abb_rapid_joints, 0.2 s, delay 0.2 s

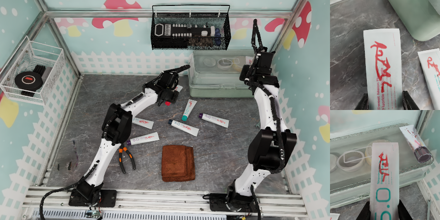R joints -8 101 98 -32 3 7, 509 -382 295, 80 -17 -57, -24 -97 -5, 29. L joints -33 144 125 -34 0 -6, 532 -34 73, 52 -29 -80, -45 -89 4, 33. Camera -167 -17 970, 56 2 -83, 3 -100 0
T_ROB_R: MoveAbsJ [-7.7,100.8,97.9,-31.8,3.4,6.7], vmax, fine, tool0;
T_ROB_R: g_MoveTo 29.1;
T_ROB_L: MoveAbsJ [-33.3,143.5,125.0,-34.5,-0.1,-5.6], vmax, fine, tool0;
T_ROB_L: g_MoveTo 33.3;

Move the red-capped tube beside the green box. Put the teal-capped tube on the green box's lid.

T_ROB_R: MoveAbsJ [-13.7,114.1,111.5,-33.2,-9.1,-3.4], vmax, fine, tool0;
T_ROB_R: g_MoveTo 17.9;
T_ROB_L: MoveAbsJ [-35.7,149.7,131.7,-37.3,-5.6,-9.8], vmax, fine, tool0;
T_ROB_L: g_MoveTo 20.3;
